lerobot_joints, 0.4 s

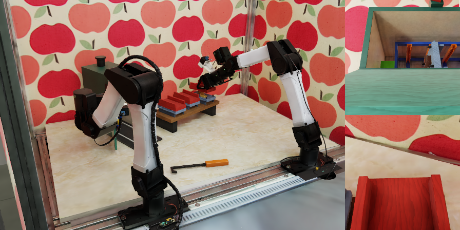R joints 9 118 93 -12 -8 -6, 571 -193 151, 76 25 -60, 31 -95 -1, 64. L joints 24 91 37 55 58 90, 405 330 210, 83 -55 0, -1 -1 -100, 50. Camera -699 577 632, 83 -40 -40, -43 -90 0
{"right_j1.pos": 8.6, "right_j2.pos": 117.7, "right_j3.pos": 92.7, "right_j4.pos": -12.4, "right_j5.pos": -8.3, "right_j6.pos": -5.7, "right_grip.pos": 69, "left_j1.pos": 24.5, "left_j2.pos": 91.4, "left_j3.pos": 36.6, "left_j4.pos": 54.8, "left_j5.pos": 57.9, "left_j6.pos": 89.7, "left_grip.pos": 54}

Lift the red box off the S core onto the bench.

{"right_j1.pos": -0.1, "right_j2.pos": 111.3, "right_j3.pos": 87.8, "right_j4.pos": -9.9, "right_j5.pos": -16.1, "right_j6.pos": -11.2, "right_grip.pos": 56, "left_j1.pos": 24.5, "left_j2.pos": 91.4, "left_j3.pos": 36.6, "left_j4.pos": 54.8, "left_j5.pos": 57.9, "left_j6.pos": 89.7, "left_grip.pos": 50}
